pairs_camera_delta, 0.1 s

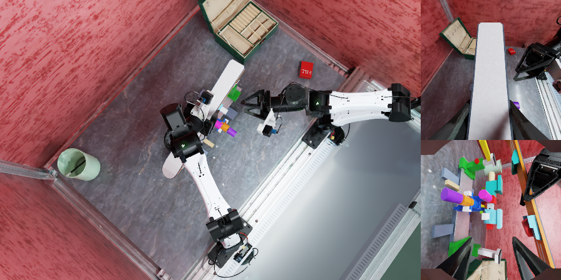R 129 -118 1154, -96 5 28, -27 -34 -90, 63. L -3 -106 1083, 48 -57 67, 83 53 -15, 53. Camera 1323, 0 -20 -98

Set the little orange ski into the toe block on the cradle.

R: grip=+1 | L: position x=+0 y=-2 z=+16 rotation rx=-1.2 ry=-1.7 rz=+2.3 grip=-41
